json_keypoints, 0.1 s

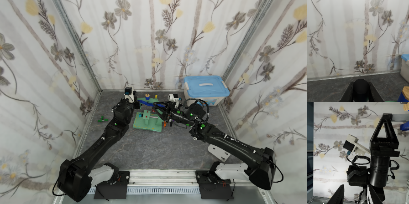R 243 48 409, 37 92 13, 5 12 -99, 34. L 382 171 352, 99 -16 -1, -16 -99 1, 22. Camera -126 60 897, 63 0 -78, 0 -100 0
{"right": {"points": [197.7, -62.6, 393.7, 241.3, 44.5, 435.4, 244.0, 50.7, 382.3]}, "left": {"points": [263.4, 190.9, 352.8, 378.4, 150.7, 352.3, 385.3, 192.1, 352.1]}}

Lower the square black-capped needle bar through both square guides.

{"right": {"points": [197.7, -62.7, 393.9, 241.2, 44.5, 435.5, 244.0, 50.6, 382.7]}, "left": {"points": [264.9, 190.4, 353.1, 380.4, 152.4, 352.9, 386.5, 191.2, 352.6]}}
